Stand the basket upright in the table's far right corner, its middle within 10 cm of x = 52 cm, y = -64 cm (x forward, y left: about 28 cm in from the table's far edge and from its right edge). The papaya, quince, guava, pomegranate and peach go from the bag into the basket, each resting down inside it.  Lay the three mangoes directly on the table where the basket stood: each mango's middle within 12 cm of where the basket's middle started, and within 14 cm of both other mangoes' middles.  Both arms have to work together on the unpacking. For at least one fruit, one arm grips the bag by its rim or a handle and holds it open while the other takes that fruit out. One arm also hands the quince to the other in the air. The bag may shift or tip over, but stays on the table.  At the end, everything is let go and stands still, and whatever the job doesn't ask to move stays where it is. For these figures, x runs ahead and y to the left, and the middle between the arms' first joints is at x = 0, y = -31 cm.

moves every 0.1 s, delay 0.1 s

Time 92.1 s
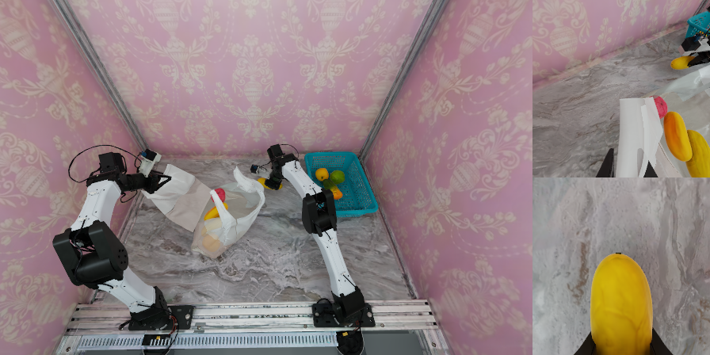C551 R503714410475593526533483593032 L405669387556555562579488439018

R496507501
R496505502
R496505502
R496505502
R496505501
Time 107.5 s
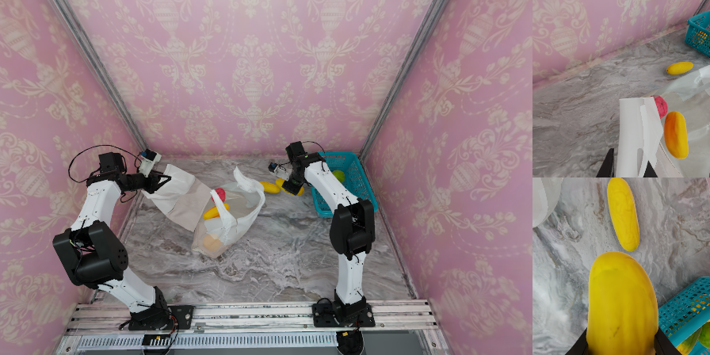C551 R524690392487594532551479584041 L405669387556555562579489439017

R504507551505507502500
R506509549504508501500
R507509547503508501500
R507514544503508501500
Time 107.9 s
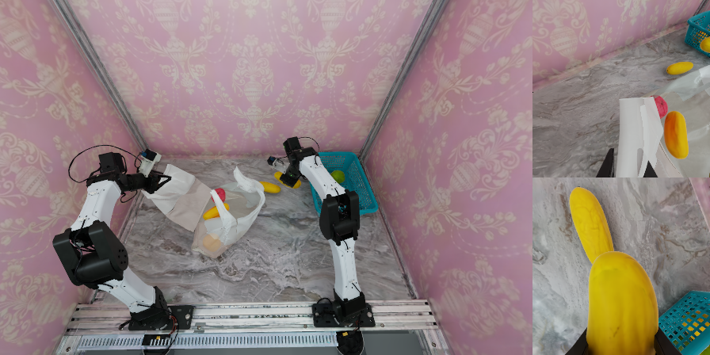C551 R523696406489593534555477581041 L405669387556555562579489439017

R508520540503508502500
R508523535503507502500
R507514527504506502500
R506511523504505502500
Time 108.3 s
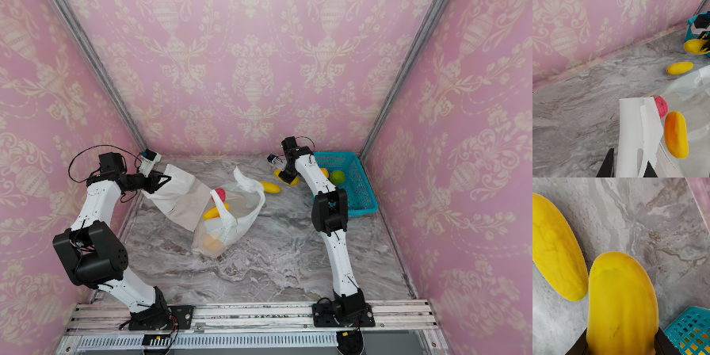C551 R524706414492594533558478578041 L405669387556555562579489439017

R505507520505504503500
R503507521506503503500
R504508520505503503500
R504510518504502503500
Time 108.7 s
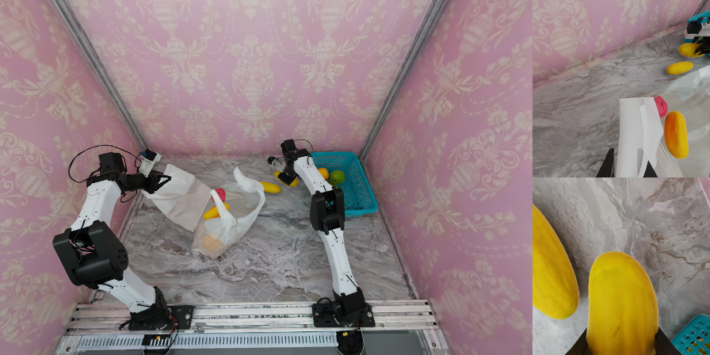C551 R524709416492594534559477577041 L405669387556555562579489439017

R505510516503502503500
R505507517504502503500
R505503517505502503500
R504502517505502503500
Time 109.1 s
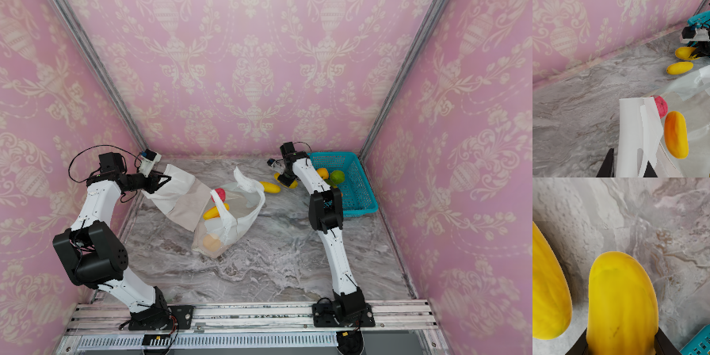C551 R524714417493594533560477577041 L405669387556555562579489439017

R504502515505502503500
R504504514504502503500
R505503513504502503500
R505501512504502503500
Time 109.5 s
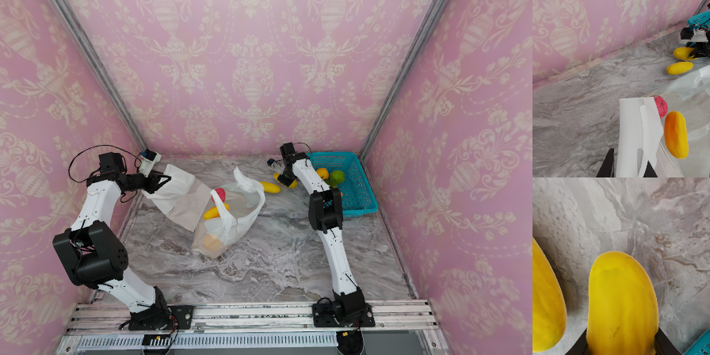C551 R523715418492594534560477577041 L405669387556555562579489439017

R505500511503502503500
R505498511503502503500
R505495512504502503500
R505495512504502503500
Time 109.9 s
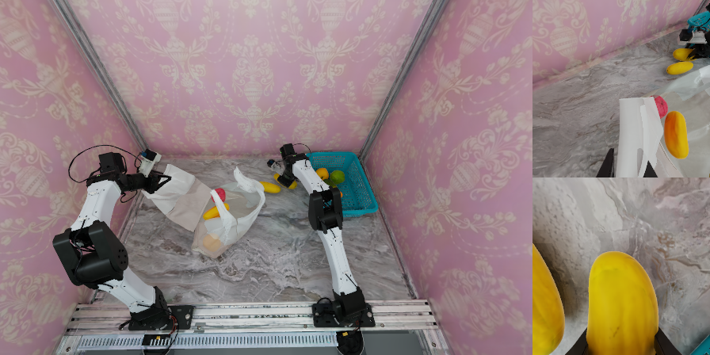C551 R524716418493594534560477577041 L405669387556555562579489439017

R504495511503502502500
R501496508503501502500
R498497505
R497499500
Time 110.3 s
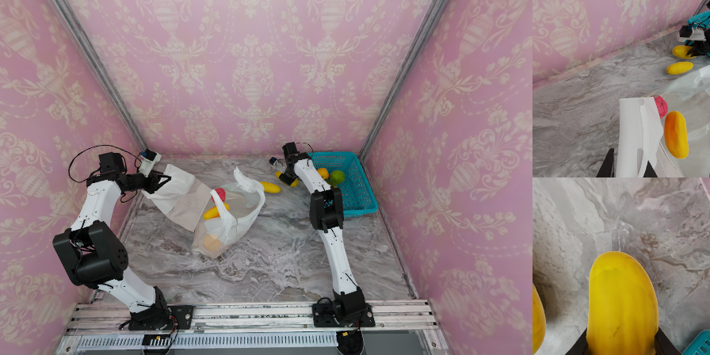C551 R525715422492592538562475575041 L405669387556555562579489439017

R497500498
R498500498
R499499498
R499498498
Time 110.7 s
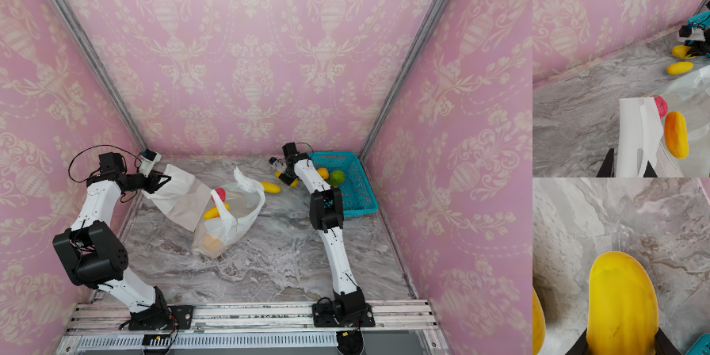C551 R525716422491592538562475575041 L405669387556555562579489439017

R499498498
R499498499
R500495500
R500494501
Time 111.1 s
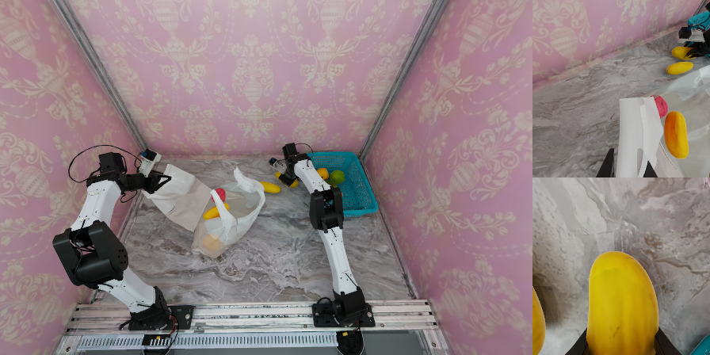C551 R525717421492593537562476575041 L405669387556555562579489439017

R500494501
R500495501
R500495501
R500495501
R500495501
R500495501
R500495501
R500495501500500500525
R500495501500500500525
R500496501500500500515
R500503499
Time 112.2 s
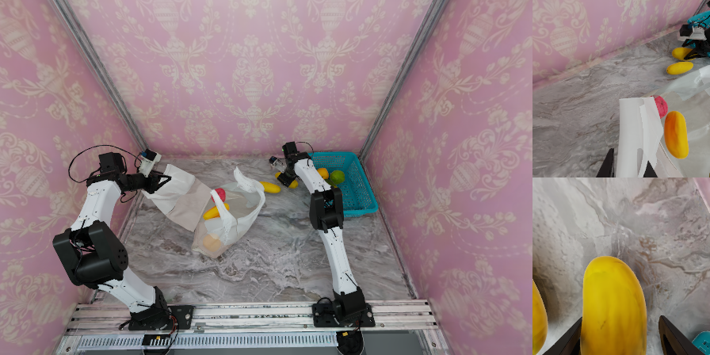C551 R525714422491592538562475574066 L405669387556555562579489439017

R501506497
R500505498
R502482493500500500500
R503458487
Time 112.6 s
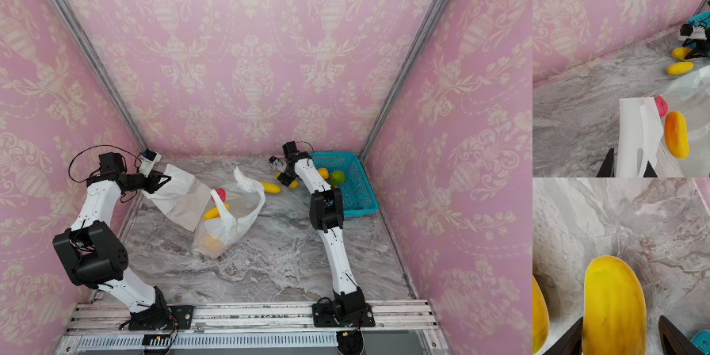C551 R525715421491593537562476575066 L405669387556555562579489439017

R500439473501499501500
R496425464501498503500
R491428451502497504500
R484443442500495505500
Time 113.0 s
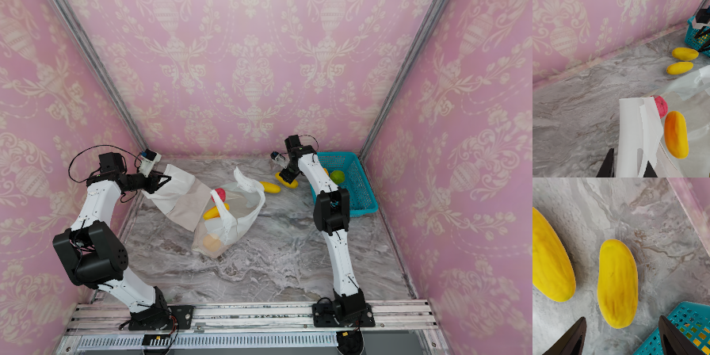C551 R526693413490591540562475574066 L405669387556555562579489439017

R479462434498494505500
R477468438498494506500
R476468441499495507500
R474464444500495507500
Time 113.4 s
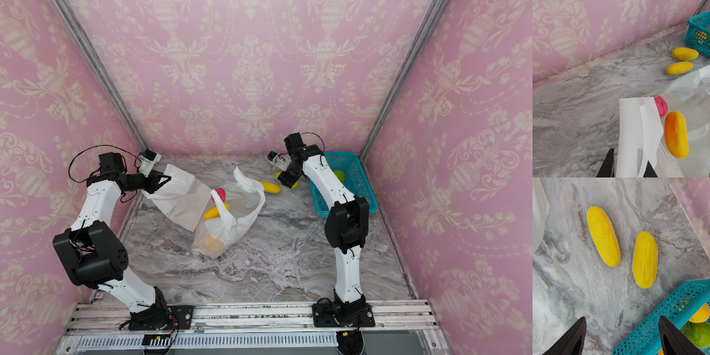C551 R520679392483591538558478579066 L405669387556555562579489439017

R471462445500495507500
R467462445499495507500
R465466444497496507500
R465470443496496506500
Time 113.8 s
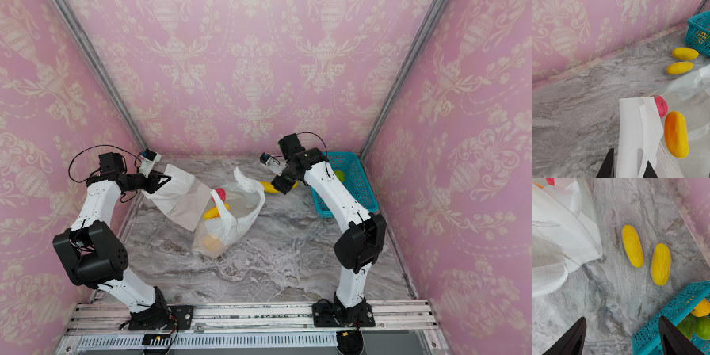C551 R510664375473588539554480582066 L405669387556555562579489439017

R465479452496497505495
R466485462497498505495
R467489471499499504490
R465495478499500504491
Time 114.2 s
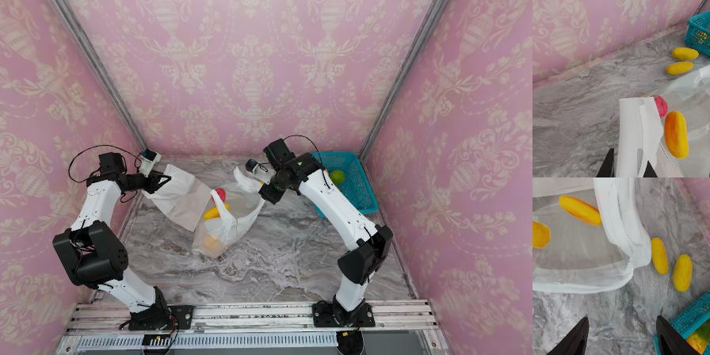C551 R498659360467588534550485586058 L405669387556555562579489439017

R461496483500500504494
R459498488501501504500
R456505495501501503500
R454514502500500502500
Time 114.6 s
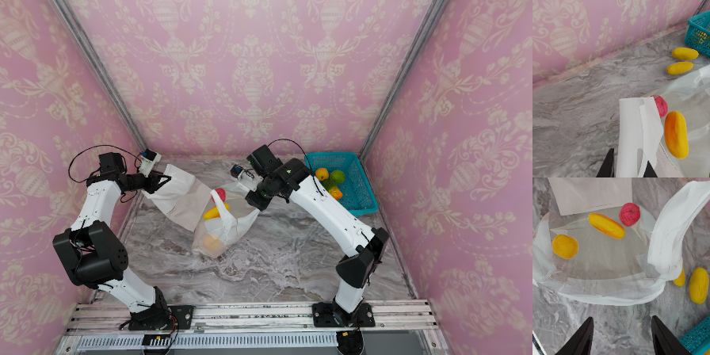C551 R485655352461586533547488587052 L405669387556555562579489439017

R452519506500500502500
R454522515501500503500
R456523521502500504500
R458524526503499505500
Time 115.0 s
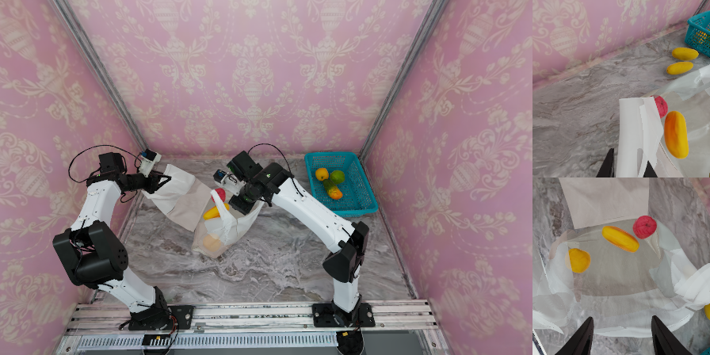C551 R473661353459586531545490588052 L405669387556555562579488439017

R460528528503497503500
R461531527503495502500
R462533527503492501500
R466538523503487498500
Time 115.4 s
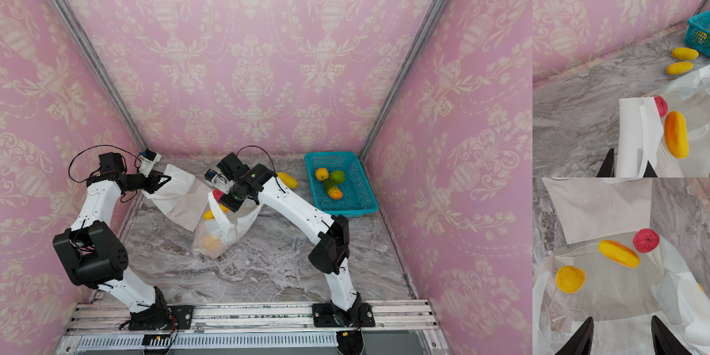C551 R463669361457585531544490589052 L405669387556555562579488439017

R470541521504483494500
R476543518506479492500
R481544515507476490500
R487543511508473491504
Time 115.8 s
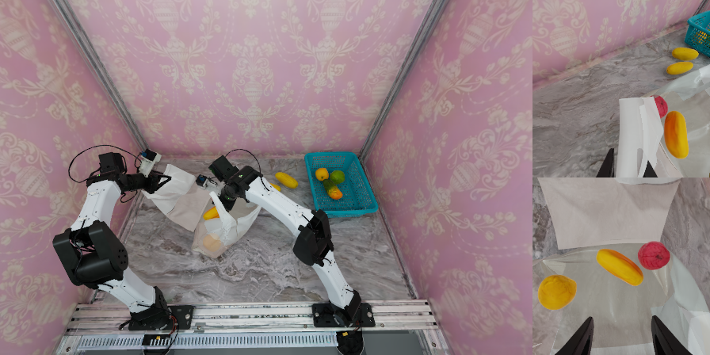C551 R456680365458587527528484595052 L405669387556555562579488439017

R488538512510472493500
R491536511511471495506
R492538511511471496500
R492541510511470496505
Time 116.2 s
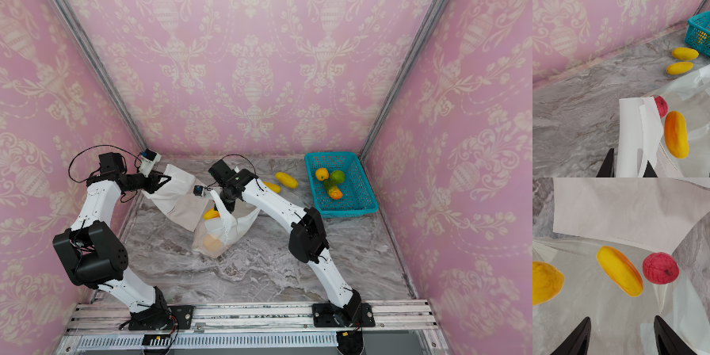C551 R454688367457587523502475597059 L405669387556555562579488439017

R491537510510472498500
R491531509508477499500
R492531507507480498500
R494530506506483498500
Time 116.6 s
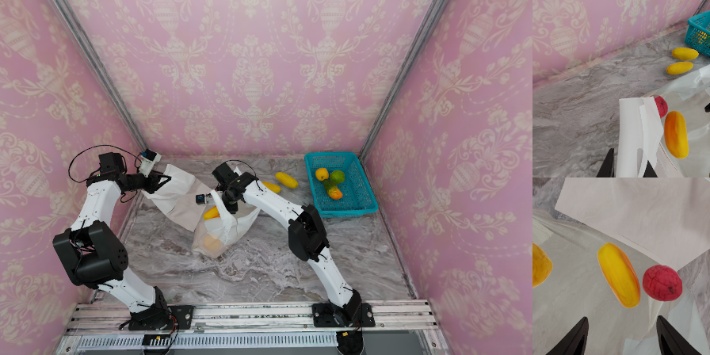C551 R452692369453585521480466592062 L405669387556555562579488439017

R495531504504484498500
R496531504503486498500
R497530504502488498500
R498530504502489498506
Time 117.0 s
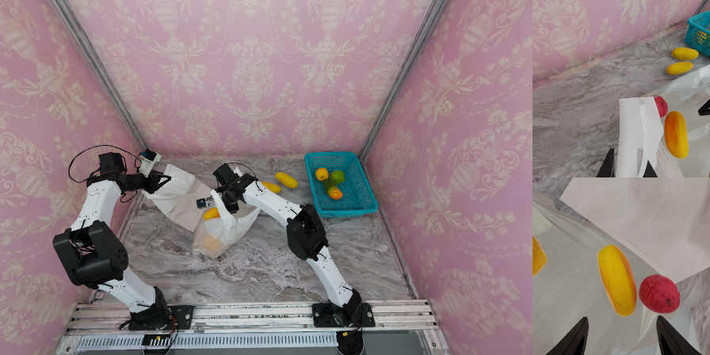C551 R451695370450584520468461586063 L405669387556555562579488439017

R498530503502489497506
R498530503501490497500
R499528502500493497500
R499524502499495498500
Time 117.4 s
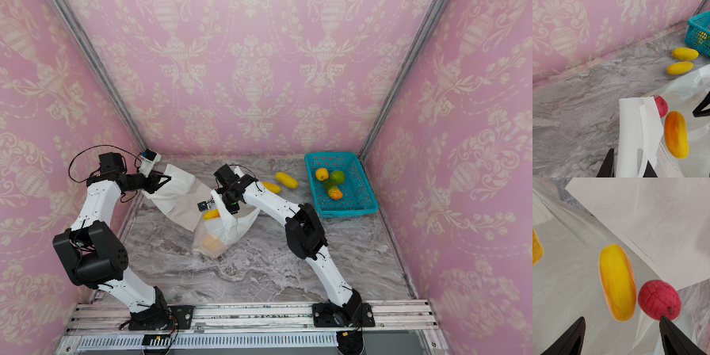C551 R451698370450585518461459583067 L405669387556555562579488439017

R499520502499497499500
R499519502499497499500
R500519502
R501519501
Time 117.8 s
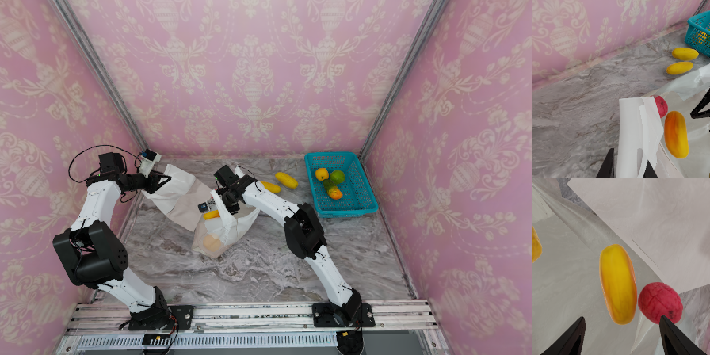C551 R450700371450585518459459582067 L405669387556555562579488439017

R501515499
R501508499
hold
R499498500
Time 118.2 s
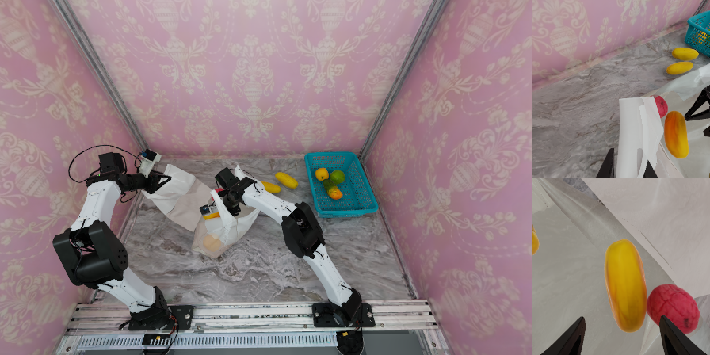C551 R451703371450585516458460582067 L405669387556555562579488439017

R500498499
hold
hold
hold
R500498500
R500498500
R500498500
R500498500
R500498500
R500498500
R500498500
R500498500
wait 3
R493510502498503500500
R487520504497505500500
R483526506496507501500
R485532506496507500500
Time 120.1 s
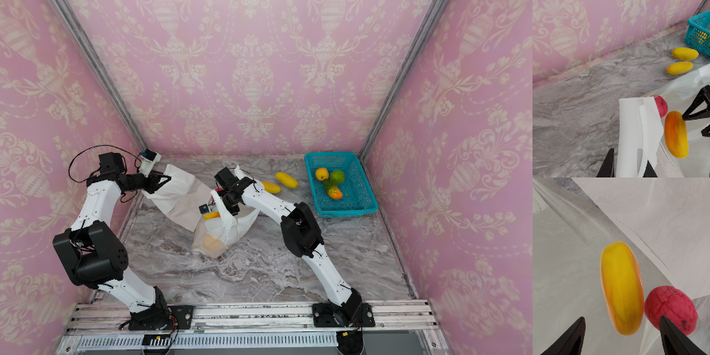C551 R449706373450585516461461583067 L405669387556555562579488439017

R487527503497506500500
R486519503498505500500
R486512504500505501500
R487512504500504501500
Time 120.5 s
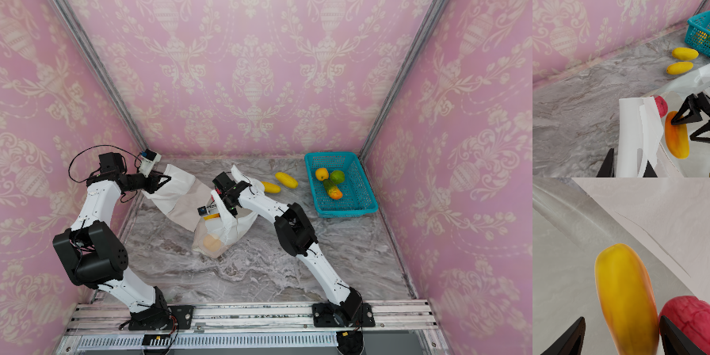C551 R446712373451586515464464586067 L405669387556555562579488439017

R491515503499504500500
R491515504499504499500
R491515504499504499500
R492513502499504499500
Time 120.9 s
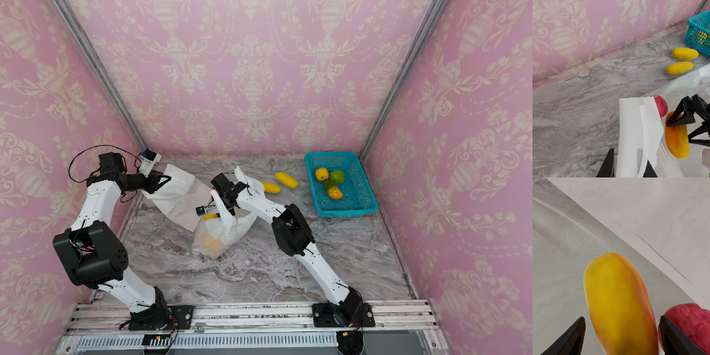C551 R444714374451586515466465587067 L405669387556555562579488439017

R495511499499503499500
R498509499
R498508499500502499495
R498508499500502498495
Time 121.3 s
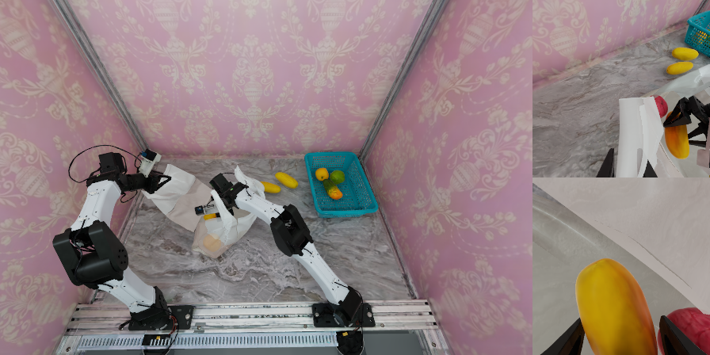C551 R443715374451586515467465588066 L405669387556555562579488439017

R498508499500502498490
R498508499500502499490
R498507499500501499490
R499507500500501499490
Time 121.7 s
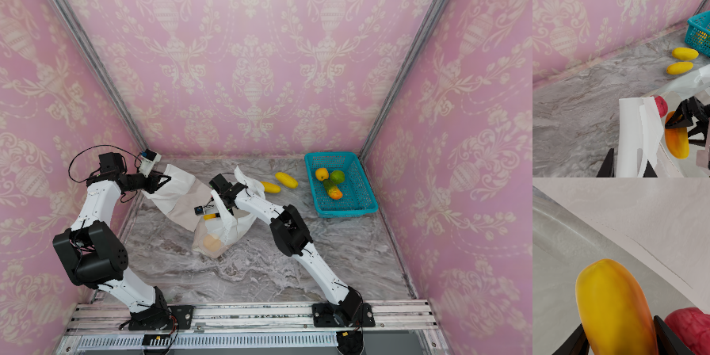C551 R443715374451586516468465588053 L405669387556555562579488439017

R499506500500500499490
R500506500500500499490
R500505500500500499490
R500504500500500499495
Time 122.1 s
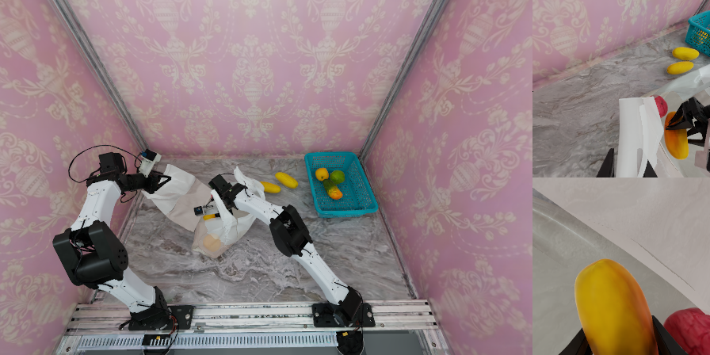C551 R443716374451586517469465588048 L405669387556556562579488440017

R501504500500500499495
R501503500500500499495
R501503500499500499505
R502503500
